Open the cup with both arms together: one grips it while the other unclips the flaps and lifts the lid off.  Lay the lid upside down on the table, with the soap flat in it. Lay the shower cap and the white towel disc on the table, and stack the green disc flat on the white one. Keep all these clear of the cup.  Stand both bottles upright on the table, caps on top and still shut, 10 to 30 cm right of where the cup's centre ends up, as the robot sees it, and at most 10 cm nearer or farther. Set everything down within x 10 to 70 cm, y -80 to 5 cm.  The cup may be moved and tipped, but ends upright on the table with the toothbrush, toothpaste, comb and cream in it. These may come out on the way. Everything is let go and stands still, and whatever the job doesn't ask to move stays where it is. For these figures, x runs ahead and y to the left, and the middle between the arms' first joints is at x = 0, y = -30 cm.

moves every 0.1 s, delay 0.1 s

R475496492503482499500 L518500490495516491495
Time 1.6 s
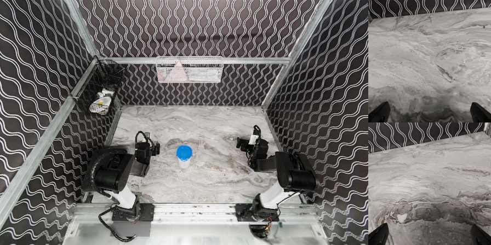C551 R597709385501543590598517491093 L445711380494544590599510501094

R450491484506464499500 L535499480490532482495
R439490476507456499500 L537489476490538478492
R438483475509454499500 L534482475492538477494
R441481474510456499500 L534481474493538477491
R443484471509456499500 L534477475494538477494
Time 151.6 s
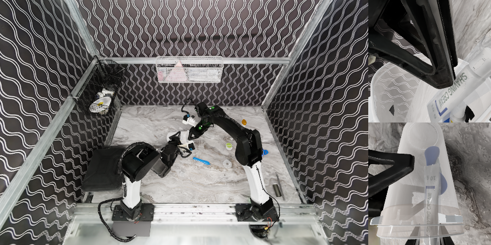C551 R508698378446583487552545573021 L497701383536517592536588470076

hold
R517488490500499501500 L491498504501503500500
R535477479501497501500 L482497507501505500500
R543475476517494502500 L470495512501504500500
R543473483534491504500 L465491515502503501500
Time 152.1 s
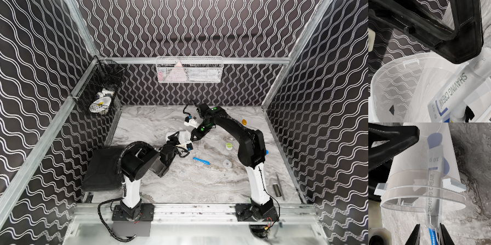C551 R513697373447584486551544573021 L493702384538518591536588467076

R534490482548487505500 L467487515503503501500
R525505488557485505500 L469488514502504501500
R519531487551487503515 L478492509501501501500
R513546487543489503515 L486496505501499502500
R508538491524494501509 L496499501
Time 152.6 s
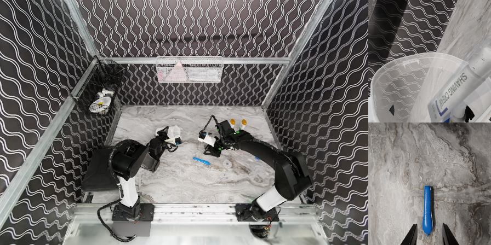C551 R530702355444582514537509592031 L478698390536516592538588470076

R507524491507498499500
R500501504504500500500
R499497505503501500500
R499497505503501500500
R499497505503501500500
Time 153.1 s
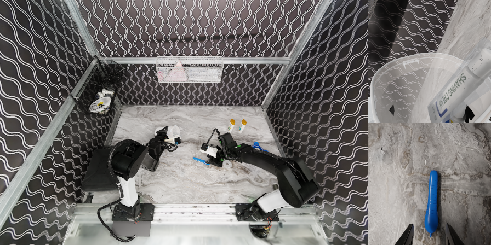C551 R533711350445581518533502594036 L478698391535516592537588471076

R499497505503501500500
R499497505503501500500
R499497504
R498497503
R499498502
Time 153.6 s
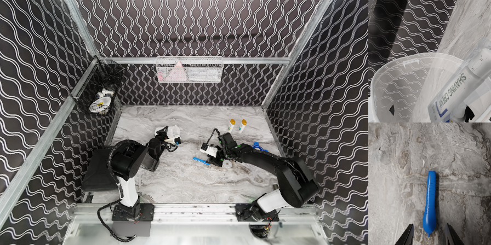C551 R533711351445581520533500594036 L478698391535516592536589471076

hold
hold
hold
hold
R498510505503501502500 L502499499494501487500
R496520511506502504500 L504498498488502476500
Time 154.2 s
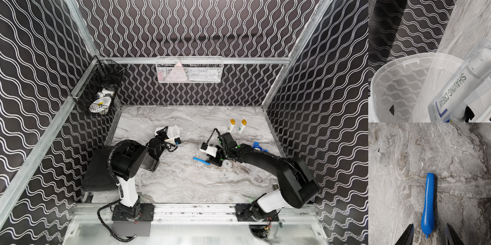C551 R533710352445580521533498594036 L478698390536516592537588470076

R499531507503502502500 L504494498486502469500
R502540501499502500500 L501491500486501468500
R503536498497502499500 L499490501486500468500
R504530497497501499500 L499490501486500469500
R504522496496501498500 L500488502486500469500
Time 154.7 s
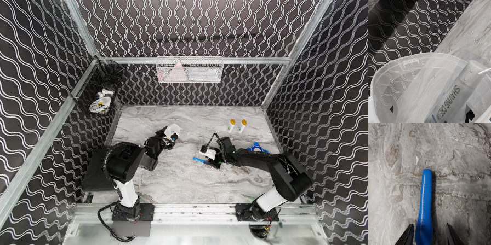C551 R532719353443579524534496594036 L479695389543516589561567458076

R505517495496501498500 L500488503487500469500
R505514494496501498500 L498490504492499480500
R505514494496501498500 L497493506498499491500
R505514494495501498500 L497494506
R505513494495501498500 L498494506
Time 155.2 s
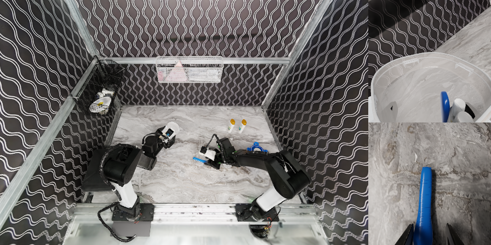C551 R532721353443579524535496594036 L479693389546516587575545452076

R505513494495501498500 L498494506
R505513494495501498500 L498494506
R505512494496501498500 L498494506
R503508495497500499500 L498494506
R502504497 L498495505
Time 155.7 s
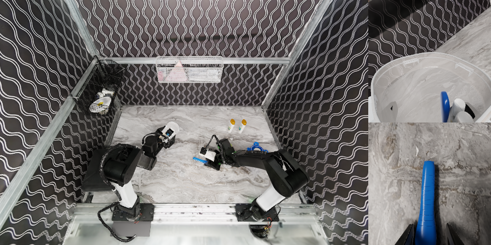C551 R533723352444580522535498594036 L479693389546515587575545452076

R502504497 L499497504
R502504497 L499499502
R502503497
R502503497
R502503497
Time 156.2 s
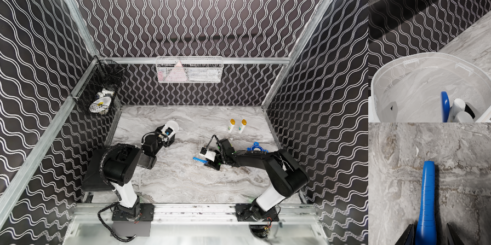C551 R533723352444580522535498594036 L478692390546514588576545453076

R502503497
R502503498
R502503497
R502503497
R502503498
R502503498
R502503498
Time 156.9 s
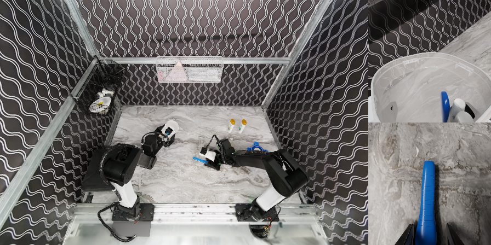C551 R533723352444579522535499594036 L478691390546513588576545453076

R502503498499500498495
R502503498499500498495
R502503498499500498490
R501502500500500499490
R502501501501501498490
R502501502501501498490
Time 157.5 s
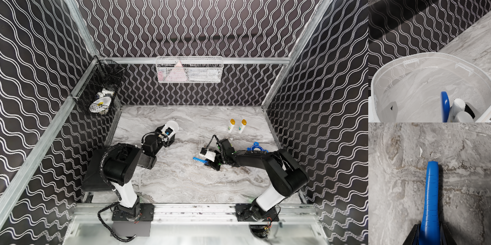C551 R532723351443579520534500594023 L478692390546514588576545453076

R502501502501501498490
R503501503501502498490
R503501503501502498495
R503501503501502498495
R513487491496501496495 L505503498505497512500
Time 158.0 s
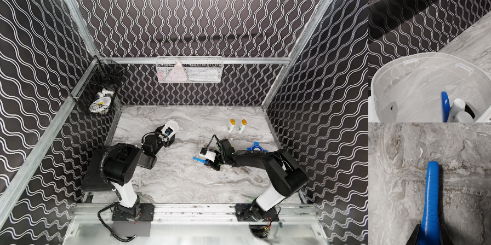C551 R532723351442579520534501594020 L478692390546514588576545453076

R522472479492500493505 L511506497511494524500
R520454481482503494500 L518510494513494530500
R508437492475507499500 L525513490513496532500
R491425512474510504500 L522514490513495532500
R483423517471512507500 L519512490513494531500
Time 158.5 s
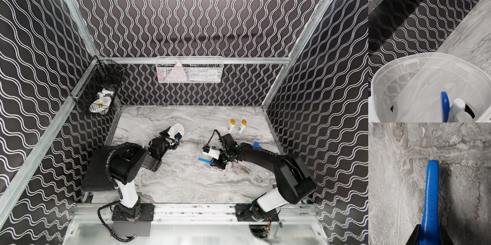C551 R540714348454589509540511591020 L487695388542515589562567459076

R481430513467512508500 L519511491513494531500
R481431510465513508500 L519510491513494531500
R475440515472511509500 L514506494509497519500
R469449522480510511500 L509504495503499507500
R462470526492506512500 L502500497
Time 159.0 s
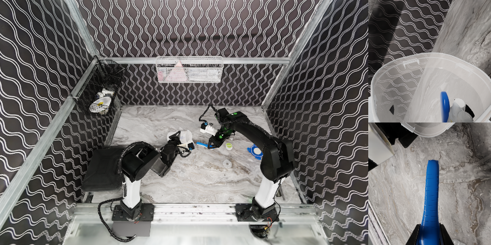C551 R534693362455589489554537576020 L497701383538517591537587468076

R457486529501504513500 L498498500501498501500
R453496525503502512500 L498498500
R447497524504501512500 L498498500
R444495527505501513500 L498498499
R446495528505501512500 L498498499
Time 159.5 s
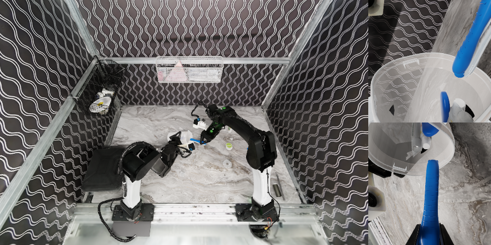C551 R524697370455588484557542571020 L498701383538517591536588468076

R452493526505501512500 L499498499
R457493523505499512500 L499498499
R467488516505499511500 L501496499
R475485511504500510500 L502496499
R482482508504500510500 L502496499
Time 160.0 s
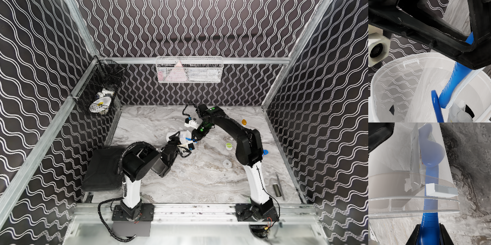C551 R513702376453587485555543572020 L496702383535518592535588469076

R483481508504500510500 L502495499
R483481508504500510500 L501496499
R483481508504500510500 L501496499
R484483507504500509500 L501497499
R487486504503499508500
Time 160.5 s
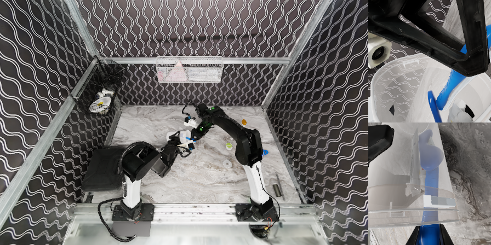C551 R511701377451586486555543571020 L496700384535516592536589471076

R490489502502499506500 L500504498
R491490501502499505500 L501504498
R493491501502499504500 L501503498
R498494500 L500503499
R502496500 L499503499
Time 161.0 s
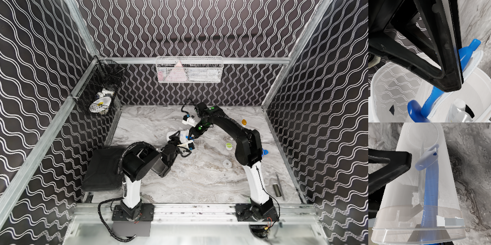C551 R507699378446583488552545573020 L497700383536515592537588471076

R504497500 L499504499
R504499499 L499505499
R505500498 L499505500
R505500498 L499503500
R504500498 L499502500
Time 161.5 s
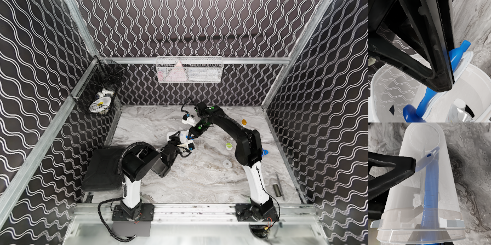C551 R507698378445583488551545573020 L497700383536516592537588470076

R504500499
R503500499
R503500500
hold
hold
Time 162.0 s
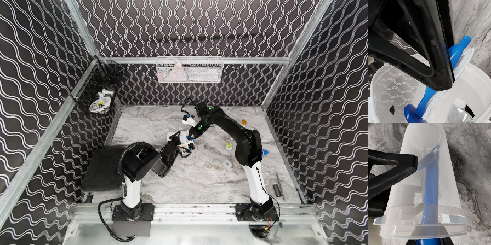C551 R507698378446583487552545573020 L497701383536517592536588470076

R501499500500500499514
R501500500500500500512
R501499500501500500508
hold
hold
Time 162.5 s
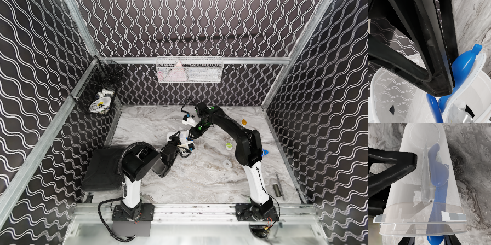C551 R508698377446583487552545572031 L497701383536517592536588470076

hold
R517490491501498500500
R535479480501497500500
R549474479509504500509 L513498503491502486500
R554472486518511500509 L525497505483504472500
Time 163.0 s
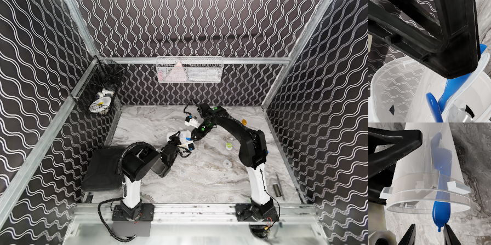C551 R514696373447584487552544573033 L497701383536517592537588469076

R556481483524517498520 L535487510481506463500
R555489485528521497516 L541477512482507460500
R557498479527522495523 L542476511483508460500
R560500476525523494516 L541477511484508461500
R537501485515515497508 L545483513484508461500
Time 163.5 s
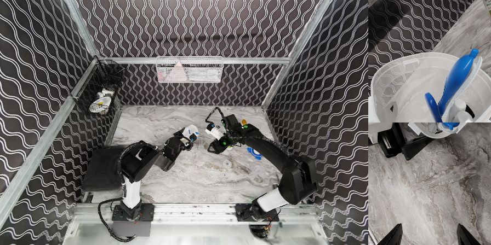C551 R540690356452586519567523570065 L508695387548516586565559453076

R516502494505507500500 L548491516483507463500
R500503507 L554507519483507465500
R498508508 L556515519483507466500
R498507507 L554520518485507469500
R498506507 L549520517487507470500
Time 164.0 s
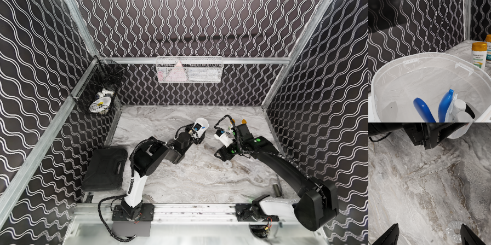C551 R547689351455584530573515567069 L527692395559507581579518441076

R498505507 L533517512494505481500
R498505506 L518516507500503491500
R497504505 L507516502502501497500
R497500504 L505515502502501498500
R498498503 L505512502
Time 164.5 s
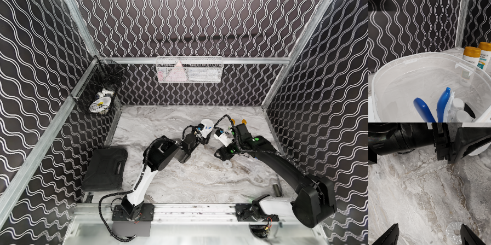C551 R547691352455585529573516566069 L536700398562503578578500438076

R498498502 L505510502501501499500
R499498501 L505506502501501499518
R499498501 L505506502500501499518
R500498501 L504507501500501499512
L503513500
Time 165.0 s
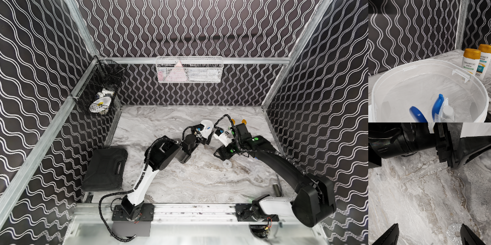C551 R546690353455584529573517566069 L537700399562500578578500438093

L503516500498501502500
L503517500497501502500
L496512492498501501500
L489504483500501500500
L481498473
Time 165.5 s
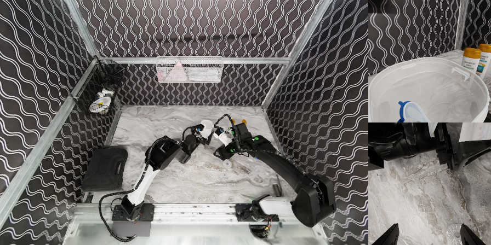C551 R546690353454584529573517566069 L536702398562500578578500438093

L477489469
L472473463504500496500
L468462459507500494500
L462475459497498502500
L457491463486497511500
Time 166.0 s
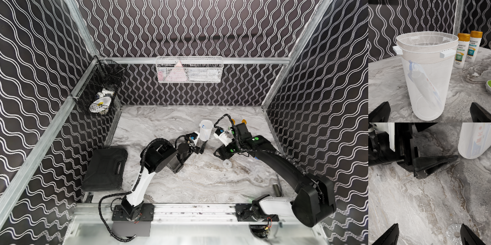C551 R546690353454584529574517566069 L525704383563505577577500437093

L453495466479495516500
L449500466475495520500
L446504465474494521500
L441509465472493522500
L459503479483494514500
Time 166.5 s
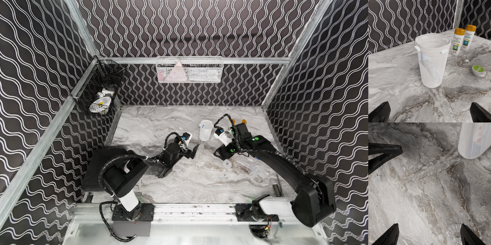C551 R546690353454584529574517566069 L510691370560525576579499438093

L478496492495496505500
L489507499497497503500
L491510501498498503500
L492509501498498502500
L492508500498498502500
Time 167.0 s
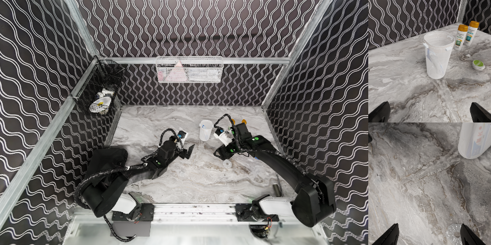C551 R546690353455584529574517566069 L505687367557531576580499440093

L492508500498497502500
L492508500498497502500
L493507500498498502500
L494506500
L496503500
L498501500
hold
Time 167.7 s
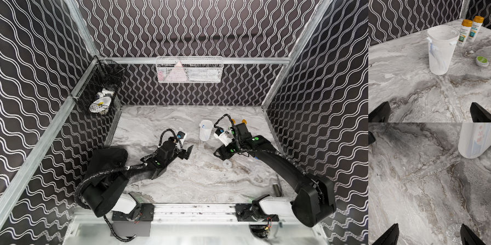C551 R546690353455584529574517566069 L503689367555534576581499441093

L500498500
L500497500
L500497500
L500497500
L500497500
L500497500
L500497500
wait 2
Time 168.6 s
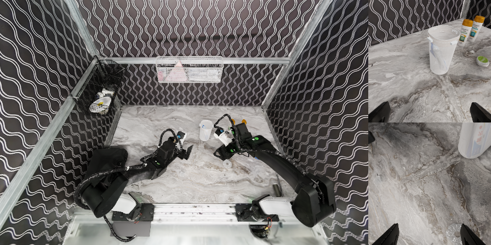C551 R546690353455584529574517566069 L502689367555534576581499442093

hold
hold
hold
hold
hold
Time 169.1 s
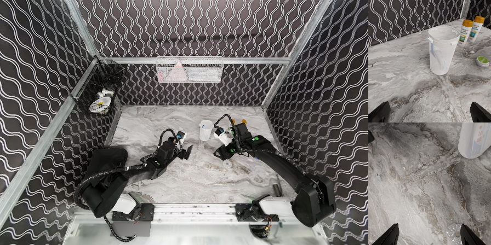C551 R546690353455584529574517566069 L502689367555534576581499442093

hold
hold
hold
hold
hold
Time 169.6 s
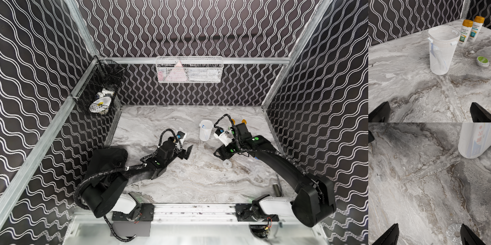C551 R546690353455584529574517566069 L502689367555534576581499442093

hold
hold
hold
hold
hold
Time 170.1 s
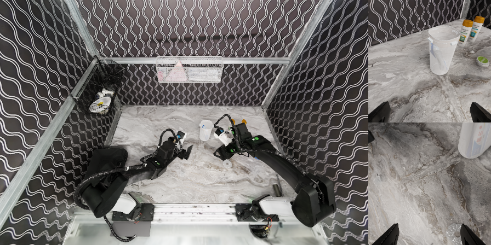C551 R546690353455584529574517566069 L502689367555534576581499442093

done
